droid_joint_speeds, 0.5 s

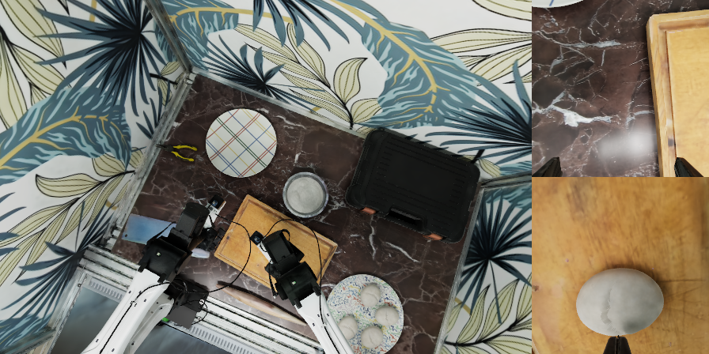R joints 55 119 98 -61 -1 -20, 245 55 82, 4 15 -99, 96 -27 0, 0. L joints -2 66 47 -51 2 7, 248 286 114, 34 -6 -94, -18 -98 -1, 79. Camera 331 141 909, 14 6 -99, 42 -91 0

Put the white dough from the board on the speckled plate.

[0.00, 0.02, -0.02, 0.04, 0.00, 0.00, 0.54, 0.00, 0.00, 0.00, 0.00, 0.00, 0.00, 0.13]
